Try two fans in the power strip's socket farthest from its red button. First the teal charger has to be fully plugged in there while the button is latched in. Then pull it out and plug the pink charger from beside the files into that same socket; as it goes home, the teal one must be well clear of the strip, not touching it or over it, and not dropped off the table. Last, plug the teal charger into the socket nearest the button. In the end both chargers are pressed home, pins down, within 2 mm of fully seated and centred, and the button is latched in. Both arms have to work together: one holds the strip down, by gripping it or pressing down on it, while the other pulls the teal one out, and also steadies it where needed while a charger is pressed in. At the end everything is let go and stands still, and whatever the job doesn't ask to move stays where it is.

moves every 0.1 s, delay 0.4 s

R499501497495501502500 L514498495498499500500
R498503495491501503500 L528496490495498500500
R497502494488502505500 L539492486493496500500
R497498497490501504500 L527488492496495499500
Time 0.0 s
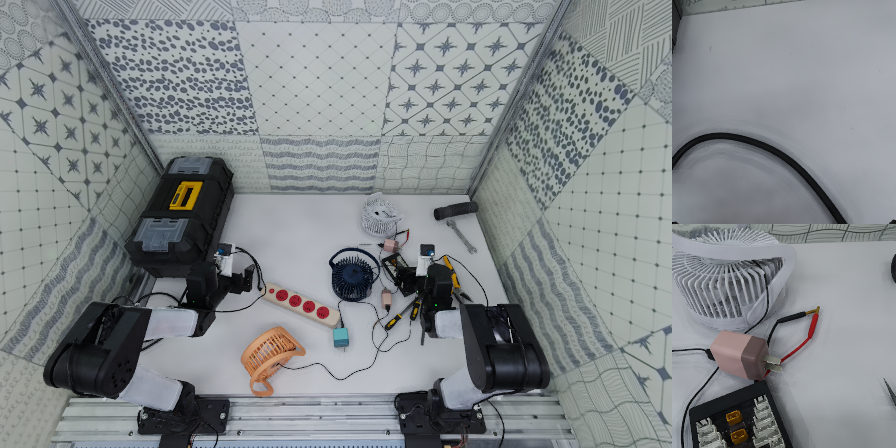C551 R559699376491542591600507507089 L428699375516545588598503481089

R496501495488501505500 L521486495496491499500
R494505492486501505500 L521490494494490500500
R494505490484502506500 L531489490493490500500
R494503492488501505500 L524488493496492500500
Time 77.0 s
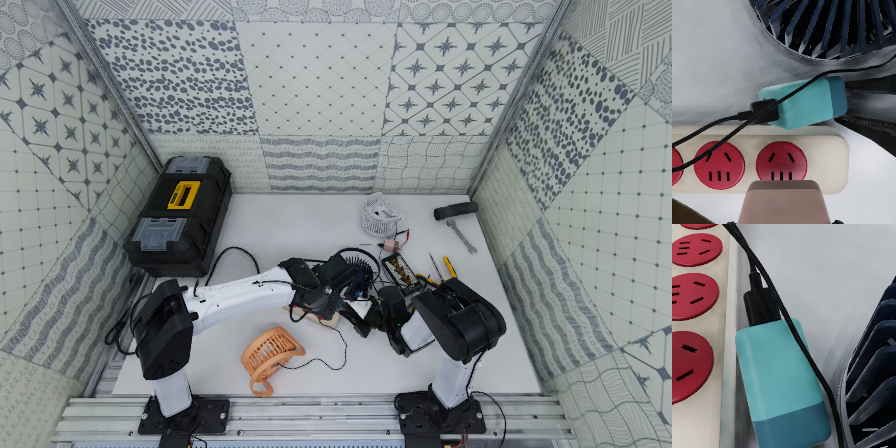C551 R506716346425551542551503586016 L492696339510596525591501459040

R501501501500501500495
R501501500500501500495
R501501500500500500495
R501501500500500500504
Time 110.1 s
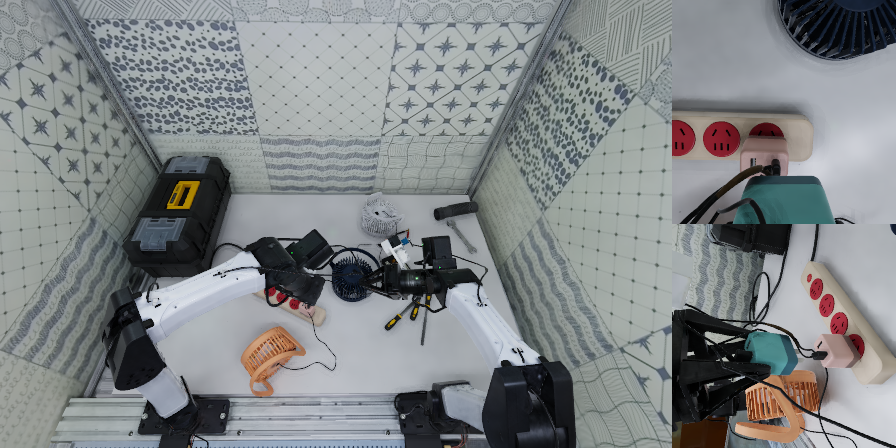C551 R516668341408536514538590519035 L485679341516596523591495459040

R495488496499497504500
R495488497500497504500
R495488498500497504500
R496488498501497504500
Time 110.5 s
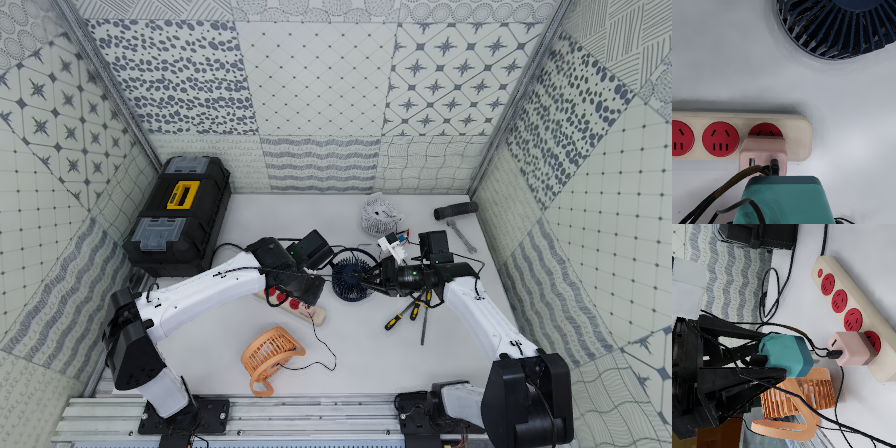C551 R515667342407535511536592514035 L485679341516596523591495459040

R497490498501498503500
R498494499
R499497499
hold
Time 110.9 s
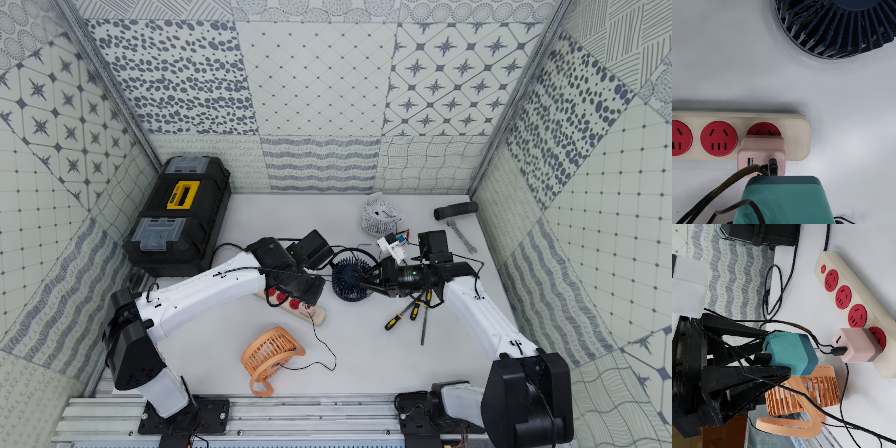C551 R514665342406534509535593514035 L485679341516596523591495459040

hold
hold
hold
hold
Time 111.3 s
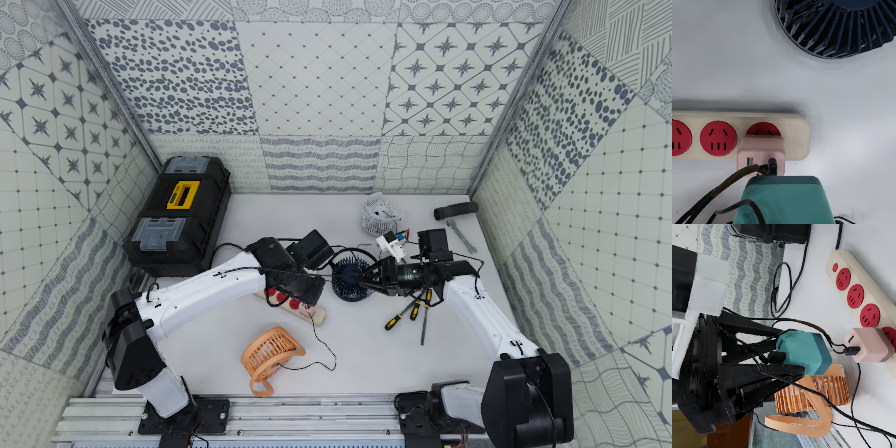C551 R514664341406532508533593515035 L485679341516596523591494459040

R497514494505499499500
R493527488509499497500
R491538484512499496500
R491541485516500494508
R493540491522501493508
R495532497521502493505
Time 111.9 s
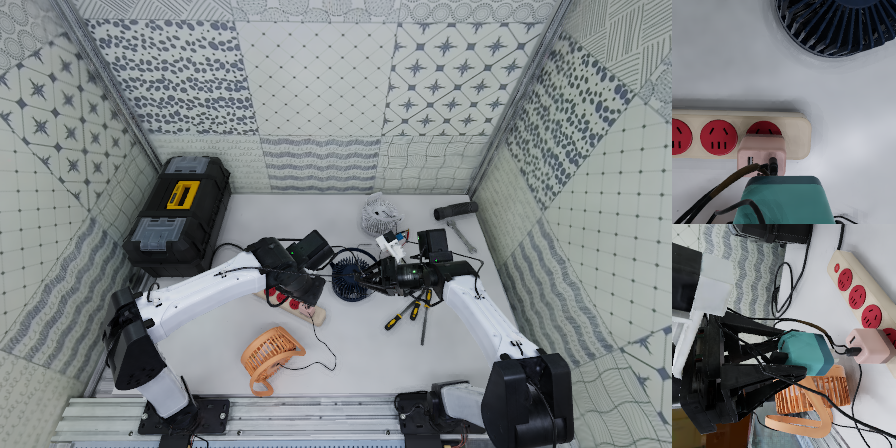C551 R513666339405531507532593517035 L485679340516596523591495459040

R497530500525502493508
R497529501529501492507
R498530500532500491510
R498528502534500490507
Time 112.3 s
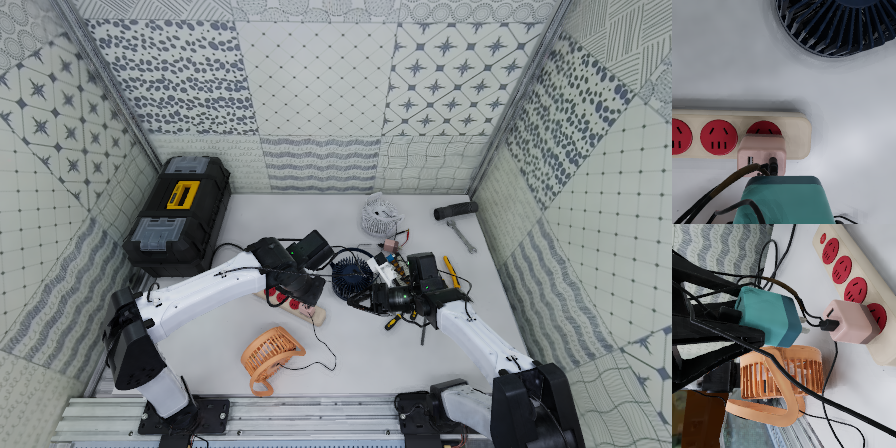C551 R509679331406535506535589528042 L485679340516596523591495459040

R498523508536501490510 L497500500
R497521510536501490506 L495501498
R496519514536501490509 L492501497
R495518516536501491506 L491500497
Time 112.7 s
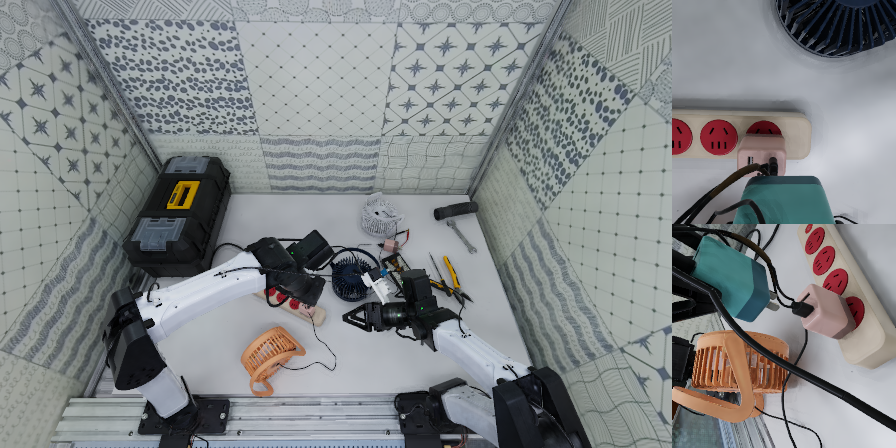C551 R507689327408539511539579548055 L485679340516596523591495459040

R494520519535501490500 L491495498
R492521520535501491500 L491491499502500497490
R490518523535502492500 L492488500503500496490
R490515523534502493500 L493488500503500496490
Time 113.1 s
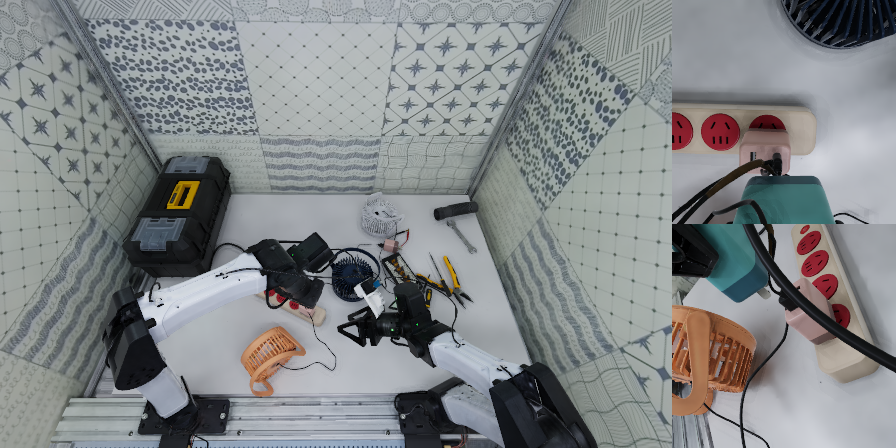C551 R505695327411542519542558570066 L483682339513597520591496459040

R492507523531503495500 L494490501503500497490
R493501522527503497500 L495491502502500497490
R495499520523504498500 L497491503502500497490
R497500516519504498500 L497491503503500497490
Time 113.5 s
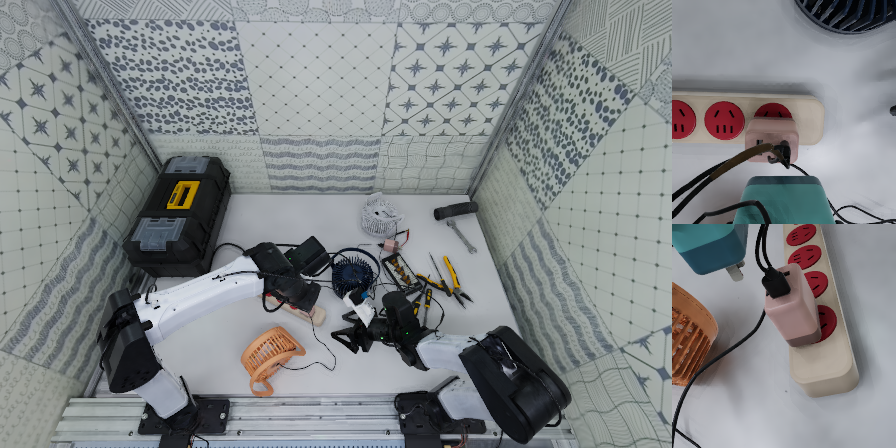C551 R501705329414545524542536583066 L481682337513597520591496459040

R498500514517504498500 L497491503503500497490
R498499513515504499500 L497491503503500497490
R498500512514503499500 L498491504503500497490
R498501512513503498500 L499494503
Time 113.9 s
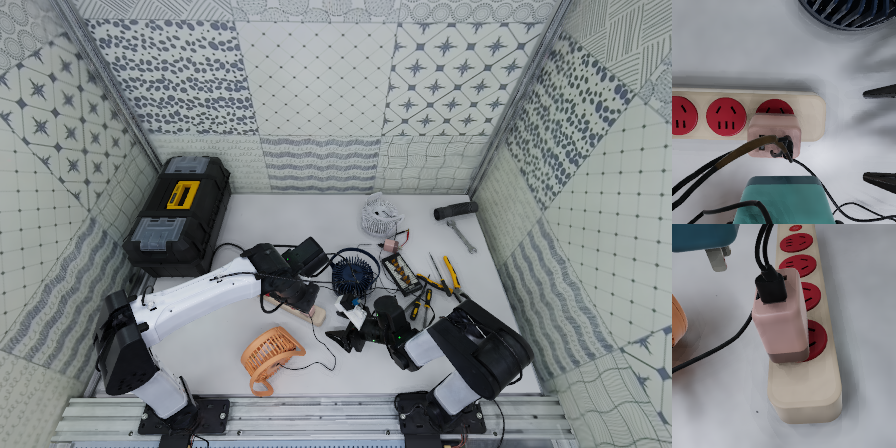C551 R498708332415543531542519589066 L481682337513597520591496459040

R499499512511504499500 L500498501
R500496511510504500500
R502496509508504500500
R503496508506504500500
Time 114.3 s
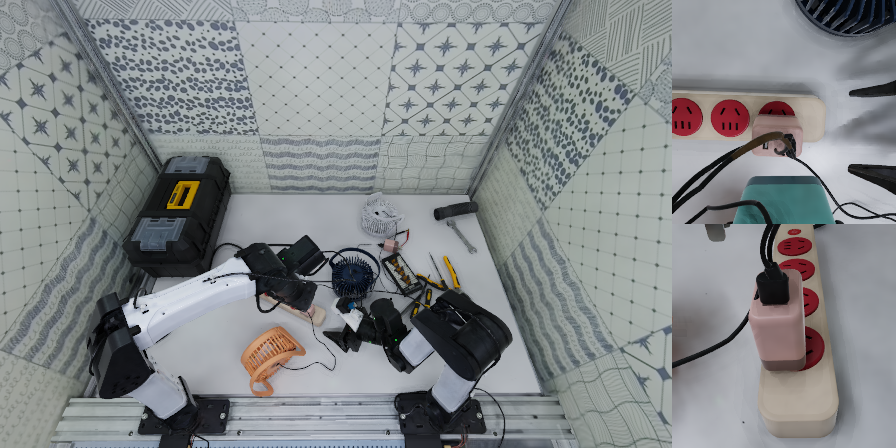C551 R496710334416542534541510591066 L480680338516596522591495459040

R503497506505504499500
R503498506504504499500
R503499504503503499500
R503500503
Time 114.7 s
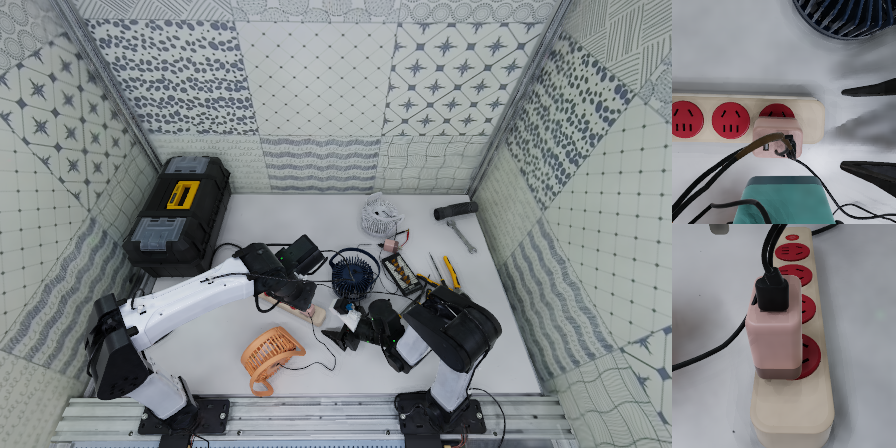C551 R495710335416540536541506591066 L480680338516596523591495459040

R503501501
R502502499
R502503498
R502502498
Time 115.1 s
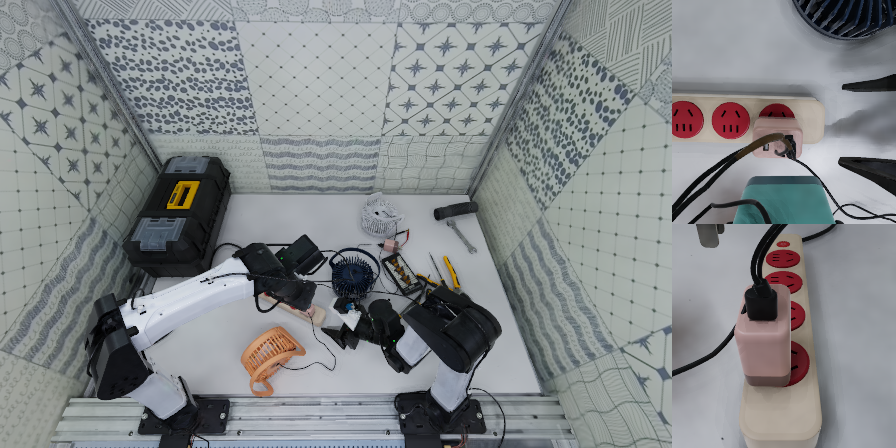C551 R495709337417539539544502590066 L480680338516596523591495459040

R501501499
hold
hold
R495505502
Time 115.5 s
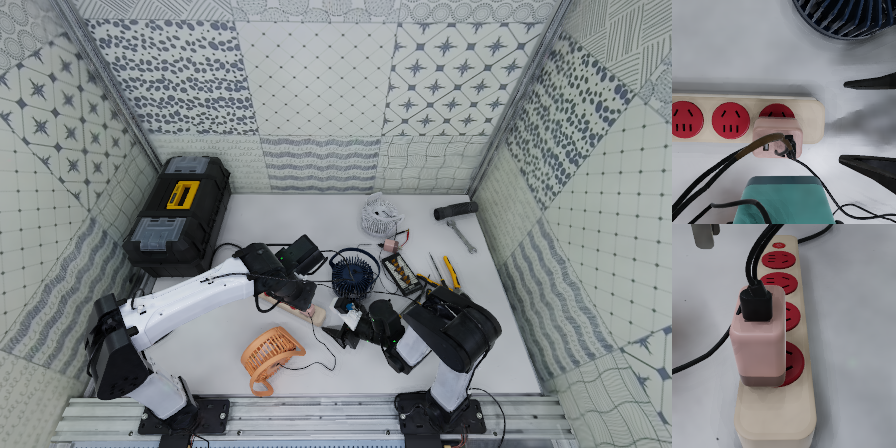C551 R496709337417539540544502590066 L480680338516596523591495459040

R490509505
R490509505
R487504507501500502494
R487498508503500503494
R486499508502500503494
R488498508502501503500
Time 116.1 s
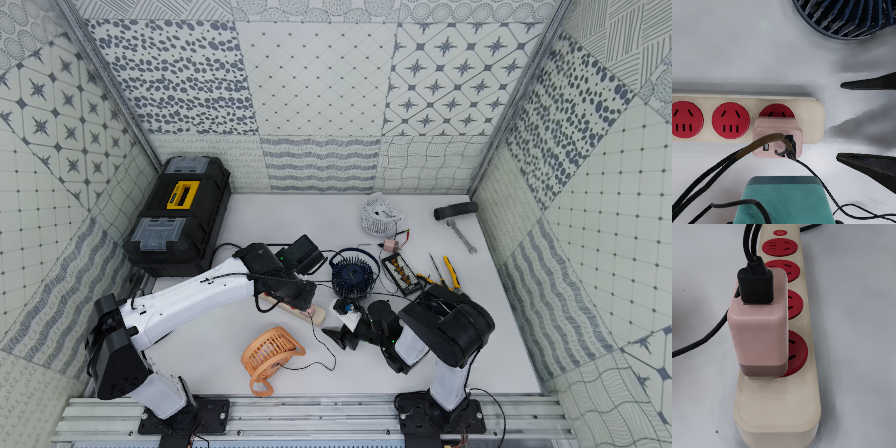C551 R495713336418542539544503590066 L480680338516596523591495459040

R489498507
R490499507
R489499507
R490499506
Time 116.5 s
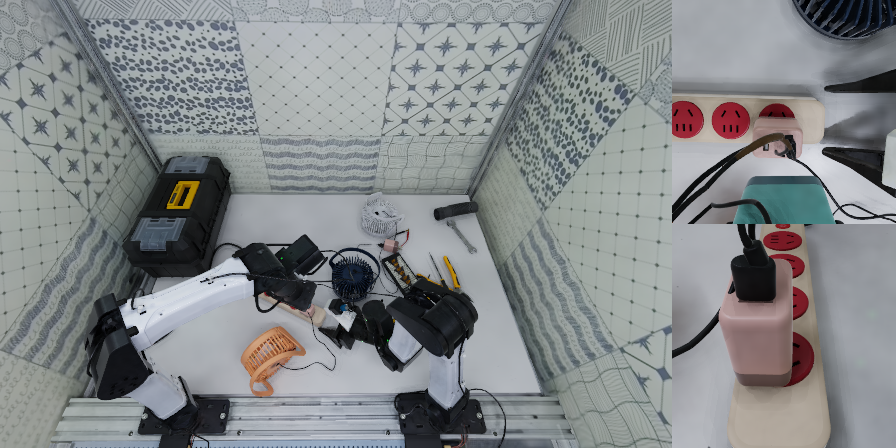C551 R492714338417541539543502590059 L480680338516596523591495459040

R492498504
R494498503
R496498503500501501494
R496497503500500501494
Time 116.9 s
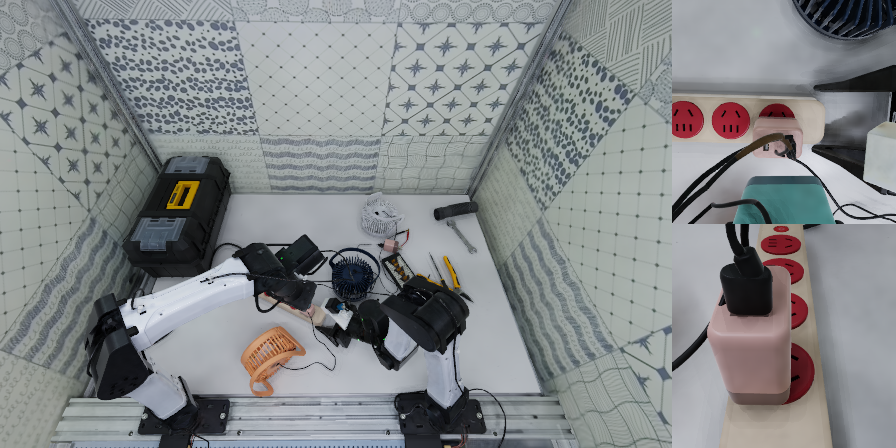C551 R490715339417540540544501590059 L480680338516596523591495459040

R496498502500500501488
R496498502499500501488
R497499501499500501488
R498499501499500501488
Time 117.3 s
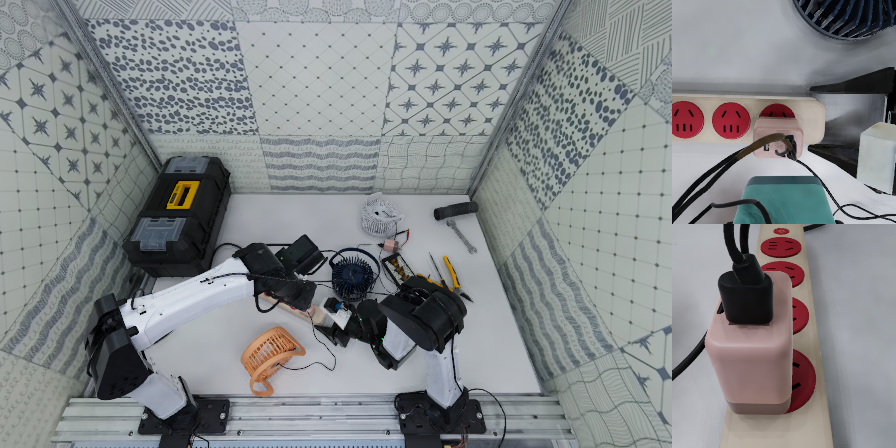C551 R490715340417540540544501590052 L480680338516596523591495459040

R498499501500500501494
R499499501500500501494
R499499501500500500494
R499499501500500500504
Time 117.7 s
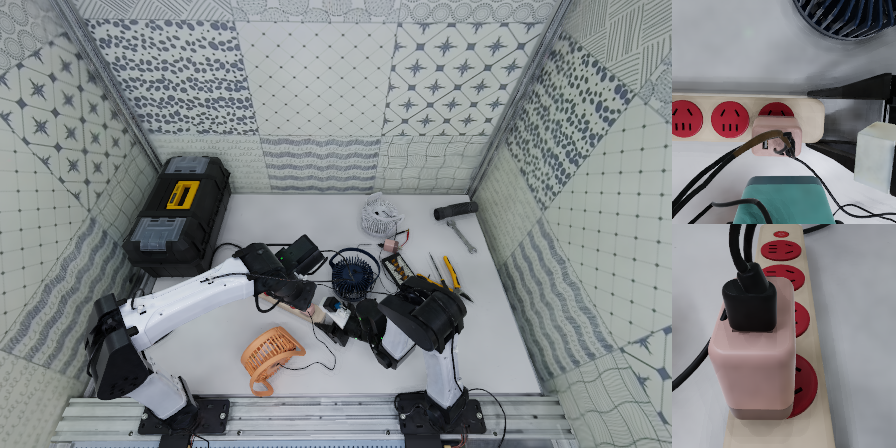C551 R489715340417540540544501590046 L480680338516596523591495459040

hold
hold
hold
hold
